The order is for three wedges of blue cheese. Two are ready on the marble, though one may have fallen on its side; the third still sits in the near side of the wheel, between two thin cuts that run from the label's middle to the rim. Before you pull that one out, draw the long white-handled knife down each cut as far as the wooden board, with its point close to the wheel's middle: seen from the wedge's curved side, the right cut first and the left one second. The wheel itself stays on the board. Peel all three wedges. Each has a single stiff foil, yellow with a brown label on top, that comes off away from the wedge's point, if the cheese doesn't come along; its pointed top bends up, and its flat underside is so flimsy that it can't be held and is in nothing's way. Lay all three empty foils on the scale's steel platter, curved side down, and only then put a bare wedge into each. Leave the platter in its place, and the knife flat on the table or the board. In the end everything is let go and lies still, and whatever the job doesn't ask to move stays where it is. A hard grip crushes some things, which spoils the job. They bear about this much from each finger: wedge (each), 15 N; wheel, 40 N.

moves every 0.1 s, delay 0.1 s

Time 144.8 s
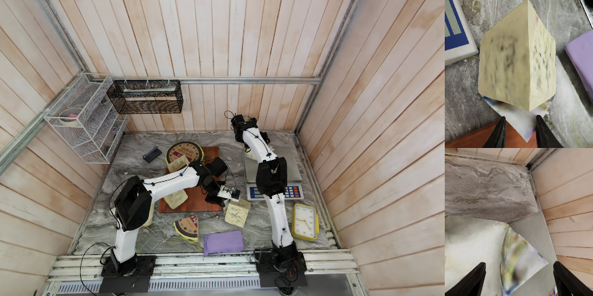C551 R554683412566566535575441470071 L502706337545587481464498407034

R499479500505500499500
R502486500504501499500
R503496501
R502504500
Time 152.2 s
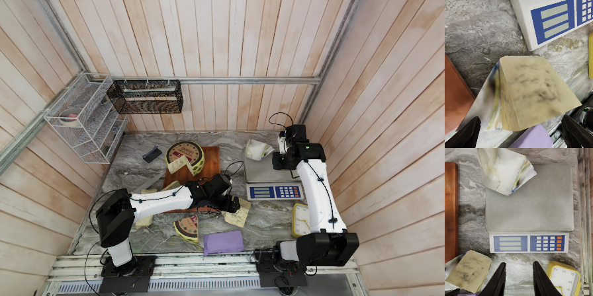C551 R560660362498590544600502500027 L508702332553583517581455463093

L512493497501503500500
L522489492501503501500
L527488490501503503500
L520499493502500509500
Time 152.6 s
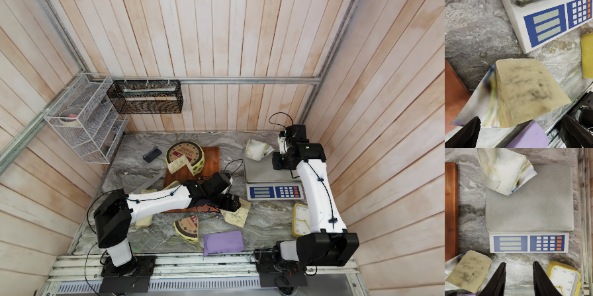C551 R560660362498590544600502500027 L511698331556581517579454460093

L509511496502498515500
L501518498503497520500
L498518499503496521500
L498516500503496519500
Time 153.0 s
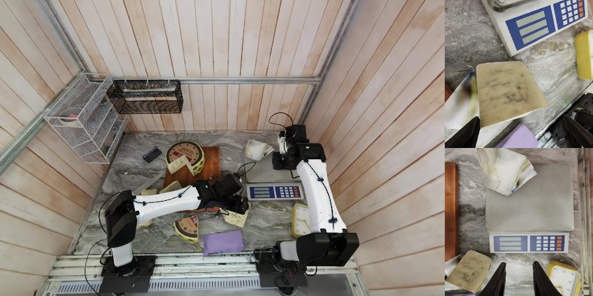C551 R560660362498590544600502500027 L517695329549584521582462457093

L498515500502497517500
L500514500501498514500
L503513499500498511500
L502515499501498511500
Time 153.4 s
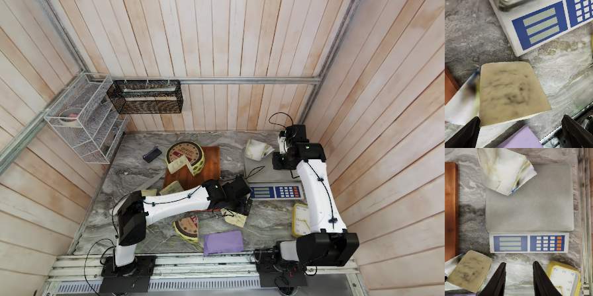C551 R560660362498590544600502500027 L518696329538589526587475458093

L501516499502498512500
L500517499502499513500
L500518500502499514500
L500518500503499514500
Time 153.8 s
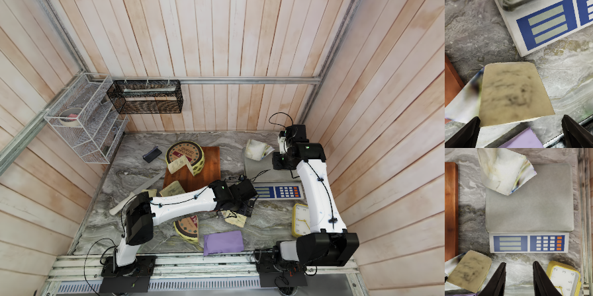C551 R560660362498590544600502500027 L518697330529591529590484459093

L499519500503499514500
L498522499502499512500
L498524500501499510500
L498525500500499508500
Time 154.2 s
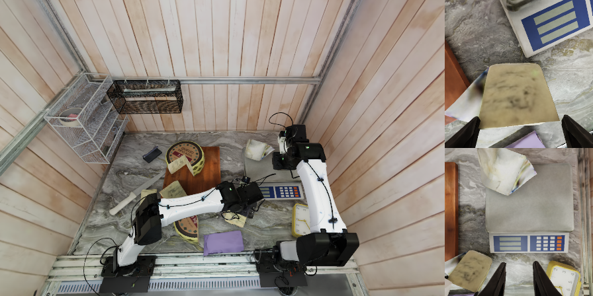C551 R560660362498590544600502500027 L518699330520592534591495459093

L499525499499499507500
L499523500499499506500
L499523501499499506500
L499523501499499505500
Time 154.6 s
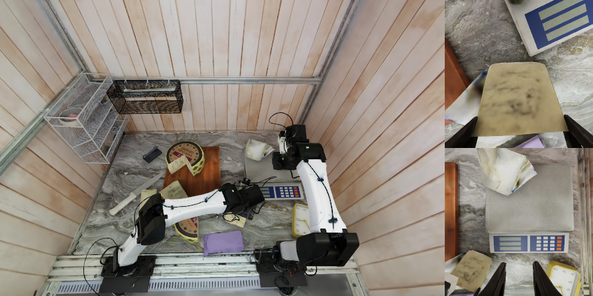C551 R560660362498590544600502500027 L518702330517592534591498459093

L499522501499499505500
L499519500499500505500
L499518500499500505500
L499518500499500505500
L499518500499500504500
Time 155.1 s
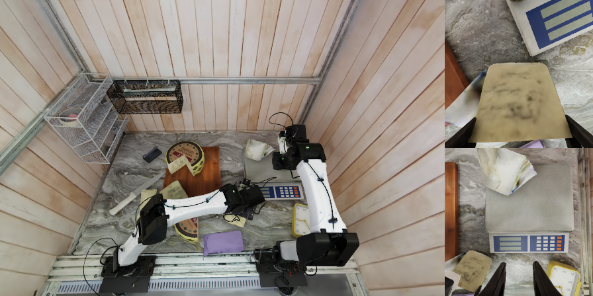C551 R560660362498590544600502500027 L518704330516592534592499460093

L499517500499500504495
L499514500499500504495
L499509499499500502495
L500504498
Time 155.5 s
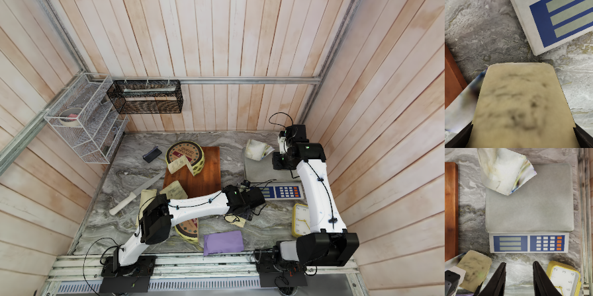C551 R560660362498590544600502500027 L518707331513593535592502460089

L500503498
L500503498
L500502498
L500503498
L500503498
L500503498
L499502498
L499502499499500501495
L499502499500500501495
L499502499500500501495
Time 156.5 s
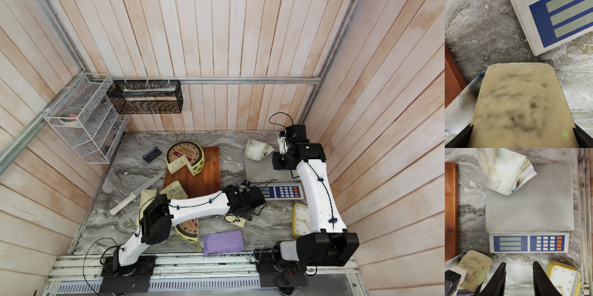C551 R560660362498590544600502500027 L518707331513593535592502460087

L499502499500500501508
L499502499
L499502499
L499502499
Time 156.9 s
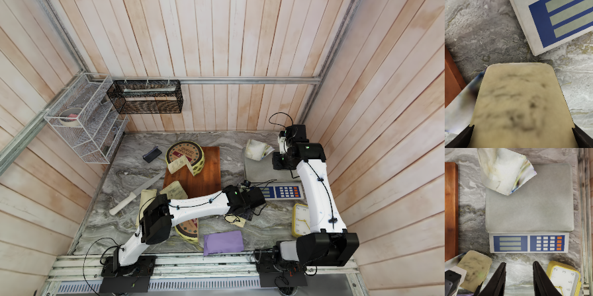C551 R560660362498590544600502500027 L518707331513593535592502460086

L499502499
L499502499
L499502499
L499502500
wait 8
L500492500
L500483500
L500465500
L499447500
L496431501501504498500
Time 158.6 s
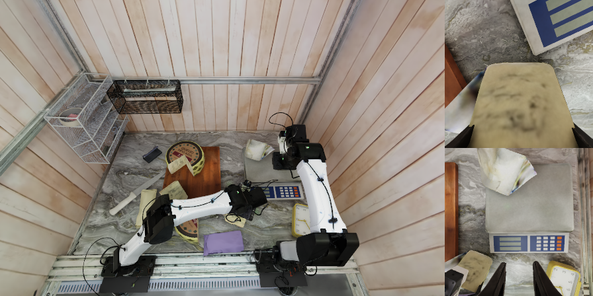C551 R560660362498590544600502500027 L518707330510594533592504460086

L493417504503507497500
L487407513506517496500
L481407519508526497500
L472416522509535500500
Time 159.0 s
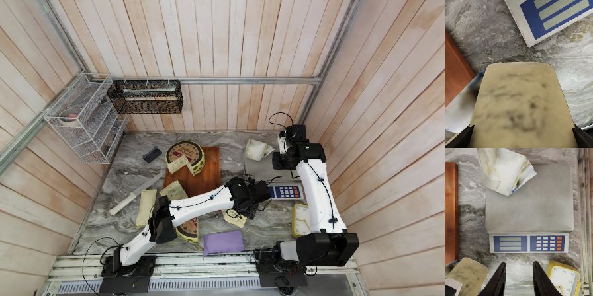C551 R560660362498590544600502500027 L518696328509596527587505451086

L465416526510539501500
L464413526512542498500
L468407524514544494500
L470411521516546491500
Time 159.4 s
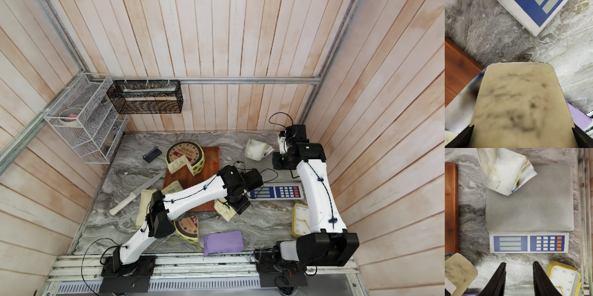C551 R560660362498590544600502500027 L509691334506598519564511424086

L470423518517546492500
R491500500499496503500 L471437518517546493500
R482499501499492506500 L475444521518546492500
R466498501498485512500 L479446524519547490500
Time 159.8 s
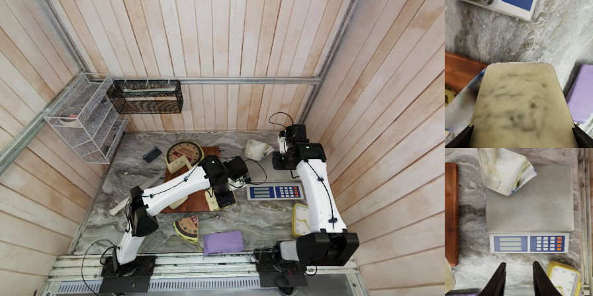C551 R559660363497589545600503501027 L498683337511598516526513404086

R451498499497479517500 L481443524521547489500
R441498498496475521500 L482440523522547487500
R437497496495473523500 L482440522523547487500
R436496495495472524500 L482442520524547487500
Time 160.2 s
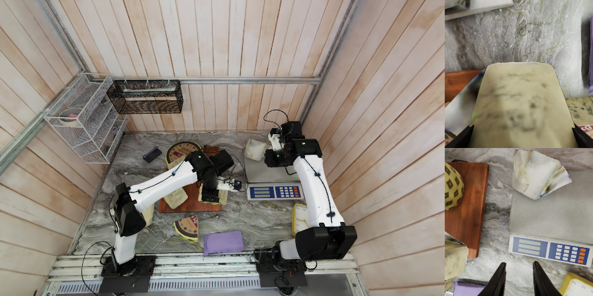C551 R547659365476588542597518517027 L490684342515598512483515402086

R436495494495472524500 L482444520526547487500
R435494492495471525500 L483446520527547487500
R436493492496471525500 L484446520528546487500
R436492491496471525500 L489445519527540486500
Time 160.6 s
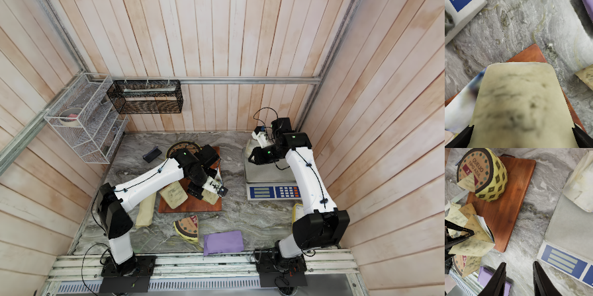C551 R528659366449581529584539539027 L481684346520597510445520419086

R437491491496472525500 L493445517526535485500
R446490492497476523500 L501445513523524485500
R455490493498480520500 L506445510520516484500
R472490493499486514500 L508445509518509484500
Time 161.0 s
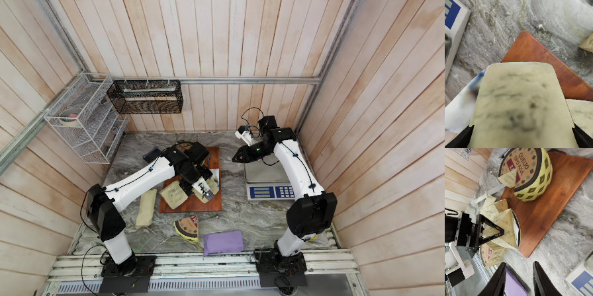C551 R511659366429569510563557554027 L477684349524596510424525440086

R483491494501491510500 L508445509516506484500
R491493494501494507500 L507444509515504484500
R494495493500496505500 L507444509515503484500
R495497493499496504500 L506446509514502485500
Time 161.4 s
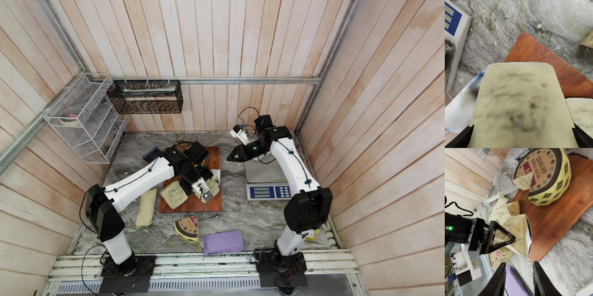C551 R506657366423564506554561558027 L478683349527596511421528445086

R496498493499496503500 L505453508513500487500
R497498494499497503500 L504463506510500490500
R498500495 L503476504506500494500
R499501496 L502489503503500497500
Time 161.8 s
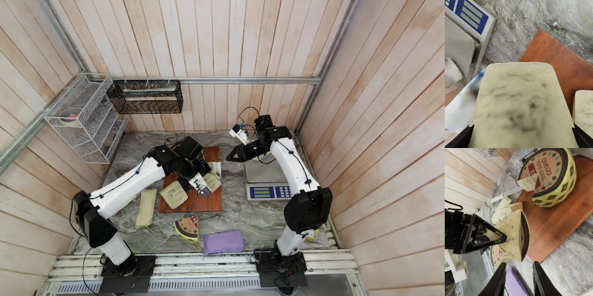C551 R505656366421561504551562560027 L479672351537591519424542449086

R500502497 L501498502
R500502497 L500503501
R500503498 L500503500
R500502499 L500503500
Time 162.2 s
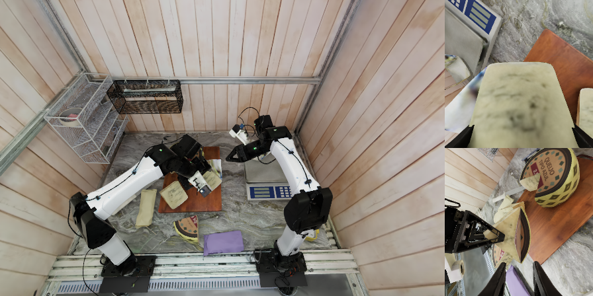C551 R505656365420560503550563560027 L479670351539590521425544450086

L500503500
L500503500
L500503500
L500503500
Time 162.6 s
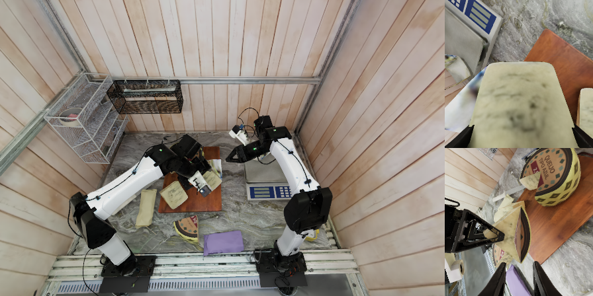C551 R505656365420561502550563559027 L479670351539590521425544450086

L499503500
L499503500
L499503500
L499502500
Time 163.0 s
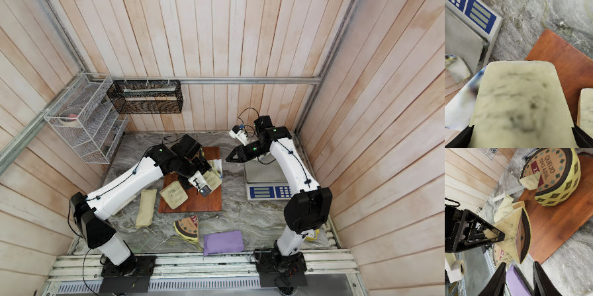C551 R505656365420561502550563559027 L479670351539590521425544450086

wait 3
R494502497503503494500
R487504494505506488500
R489503495506506489500
R497498501506506493500
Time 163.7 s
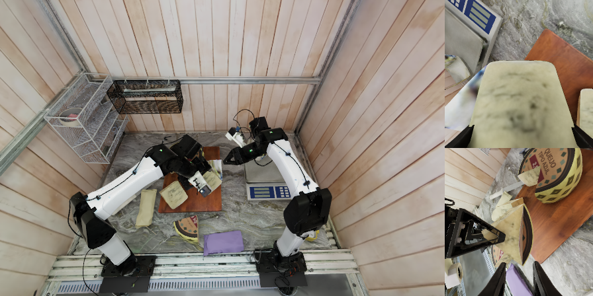C551 R501658362424565502554560559027 L479670351539590521425544450086

R500501509505505497500
R497509512504505498500
R497508509503503499500
R495508509503503499500
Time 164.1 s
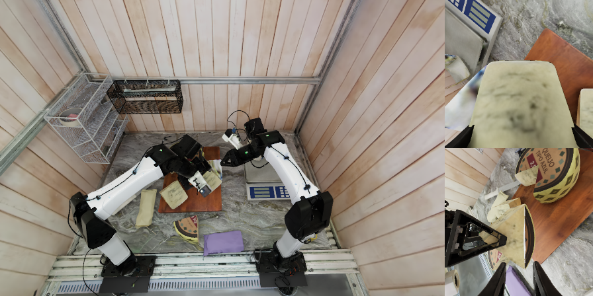C551 R499659362427568506558557558027 L479670351539590521425544450086

R493504508504502500500
R492506508504501499500
R495504507504501499500
R496504508504502500494
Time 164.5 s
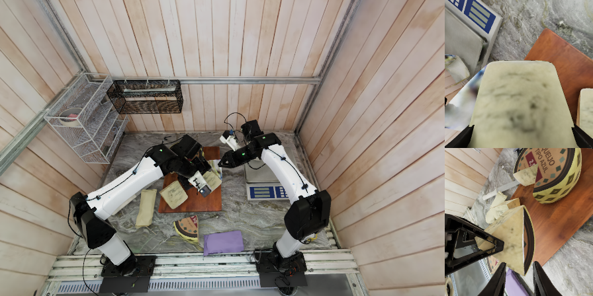C551 R497661362427568506558557558027 L479670351539590521425544450086

R496506508503502500494
R495507507
R494505508503501499500
R495504508503501499500
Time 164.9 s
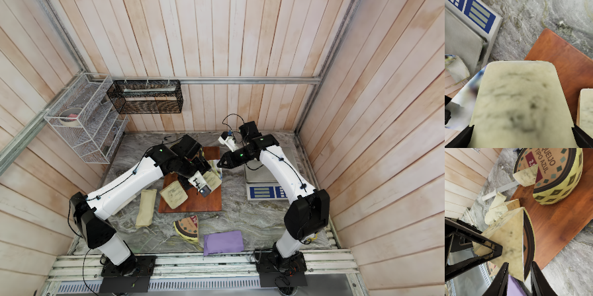C551 R495663362427568507558557558022 L479670351539590521425544450086

R497504508503501499500
R499504508
R500504508502502499492
R500505507502502499492
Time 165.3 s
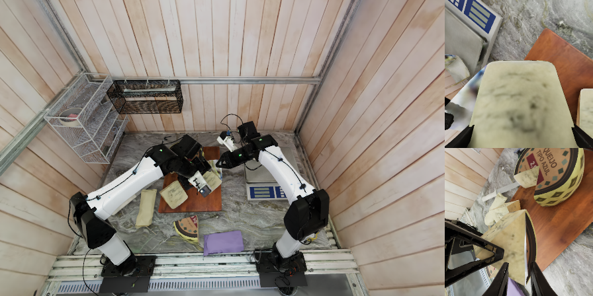C551 R494663362427568507558556559020 L479670351539590521425544450086

R500505507502501499488
R500504505501501499490
R500502504501500500493
R498500502
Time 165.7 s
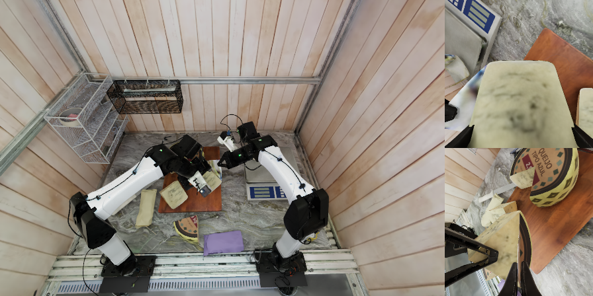C551 R495664364428569509560554559002 L479670351538590521425544450086

R498498501
R498498501
R498498501
R498498500 L502500500
R499498500 L502500500
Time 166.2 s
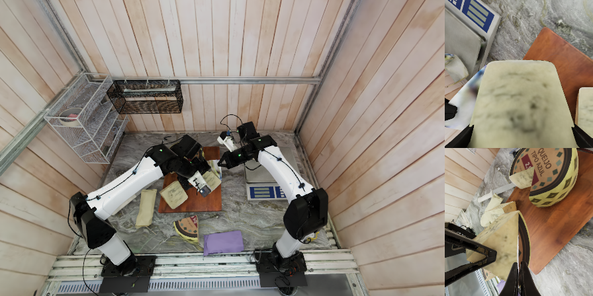C551 R495664364428569509560554559001 L479670351538590522425543450087

R499498500
R499498500 L502500500
R499498500 L502500499
R499498499 L502500499
R499498499
R499498499
hold
R499498499
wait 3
R500501500 L500496498
R500504502 L499493496
R501506503 L498490495
R502508504 L497487494
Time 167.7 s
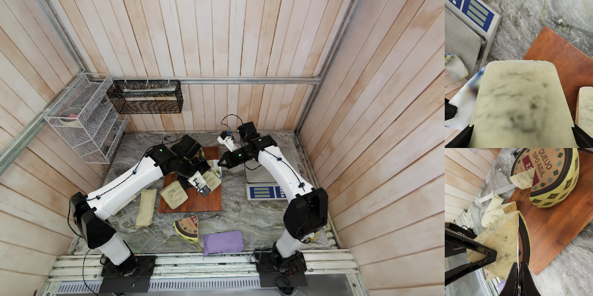C551 R495665364427568509559555559001 L479671352538590522425543450087

R503510506 L497483493
R503511507 L496480492
R504513508 L496476491
R506515510502502496500 L497474491
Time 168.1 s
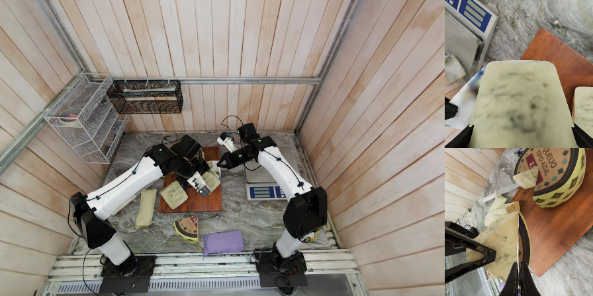C551 R494666364425566506556558559001 L478671351536591520425541449087

R508517512502502495500 L497472491502500497500
R509519513502503494500 L497470491503500497500
R515514516502503494500 L493474488503500497500
R519508517502503494500 L489479485502500497500
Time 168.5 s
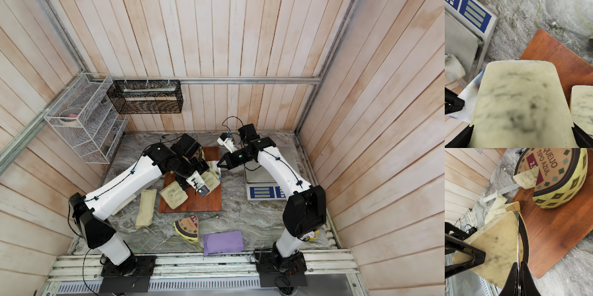C551 R494667365424565506555559560001 L477669350536591520425541448087

R528499522502503494500 L485483482502500498500
R535491524501502494500 L481491482
R541489520499505494500 L481498484
R544493512496508493500 L482501487500500501500
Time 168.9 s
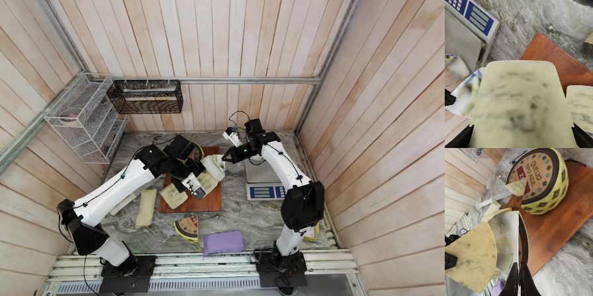C551 R500665374424564511556556561001 L474666346539590520426543449087

R547500501490517491500 L493513498492497505500
R549504496487525489500 L504524508484495508500
R553505492485534488500 L512538517475493512500
R557503488485541487500 L514549520470491515500
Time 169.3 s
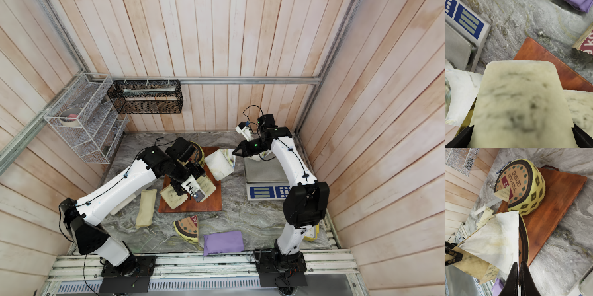C551 R513663377427566518565559548001 L475672345535593512425536445087

R560502489487546488500 L509549513469491515500
R561503493488549490500 L503544503470491515500
R563506495490551492500 L496537492475494512500
R563507496491552494500 L491533485481496510500
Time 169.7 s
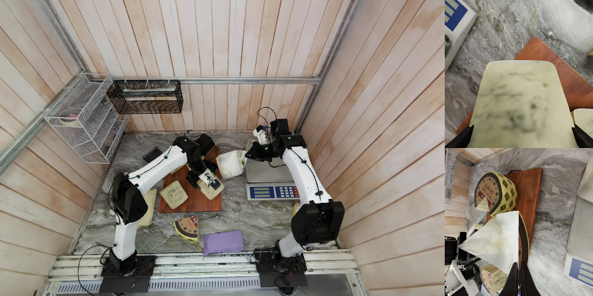C551 R527662373441573535580559512001 L483690356525596492427514433087

R564506496494553496500 L485530479485497508500
R564503496496553497500 L484530480488498507500
R565502496497554497500 L485527482490498506500
R565502495497554498500 L486519485492499505500
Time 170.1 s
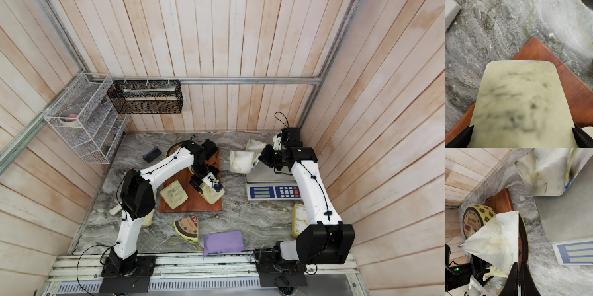C551 R542663370460575552575560472001 L483701355522596485428506431087

R566504494498555499500 L488509487493499505500
R567506492500555500500 L487506486493499505500
R567508489502555501500 L488506485493499506500
R567508488505555501500 L488506485493499506500
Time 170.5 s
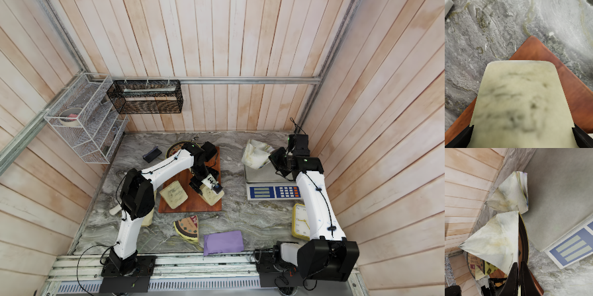C551 R556665368483575563551562440001 L483703355523596484429505430087

R567509487508554502500 L487506486493500506514
R566510487510554502500 L487506486493500506508
R563512487511551502500 L487505485493500506505
R559512487511549501500 L485505485493500507500
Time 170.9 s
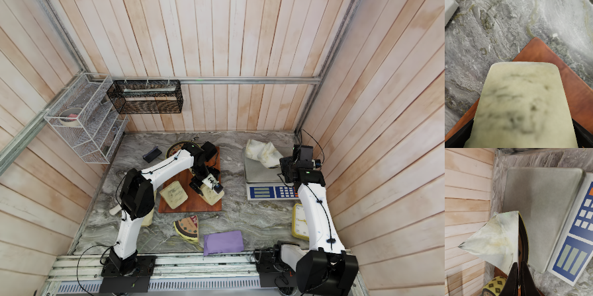C551 R570671364507573569516567427001 L484703355525596484429507430094

R549516489509539499500 L484505486493500508500
R539520491507530496500 L485504487494500508500
R530518493505521494500 L485504487494500507500
R525513494504516493500 L485504487494500507500
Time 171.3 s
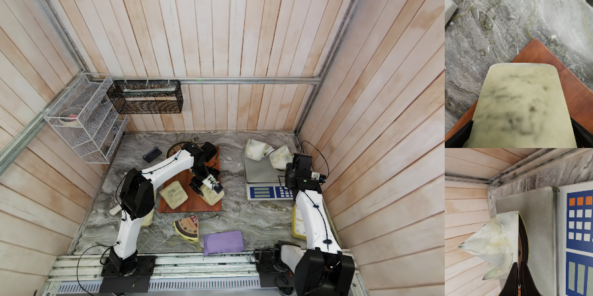C551 R578681362522570568491571430001 L484704355525595484429506430094

R522502495503512493500 L485504487494500507500
R521496495502511492500 L486504488494500507500
R520494494501510492500 L487504489495500507500
R519496492500510492500 L488504491495500506500
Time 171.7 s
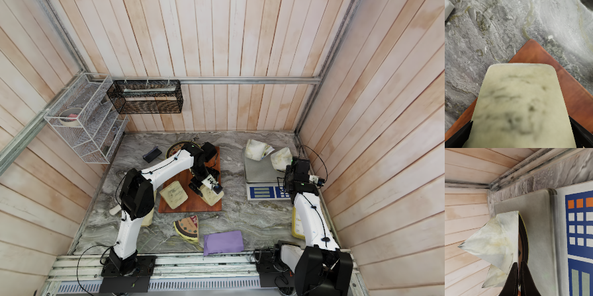C551 R579683363525568569488573433001 L483703354523596482429504430094

R519497491499510493500 L491504493497500505500
R519498490498510493500 L493503495498500504500
R517498490498509493500 L495503497498500503500
R514499491498507494500 L497503498
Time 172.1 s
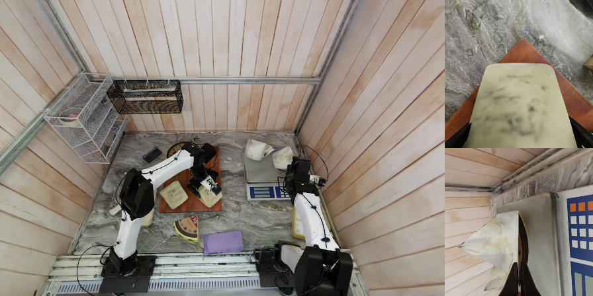C551 R580683363528566569487574434001 L481704352520596480429500430094

R511500492498506495500 L498502500
R508502494498504497500 L500502501
R505502496498503498500 L501502502
R502502498 L502502502
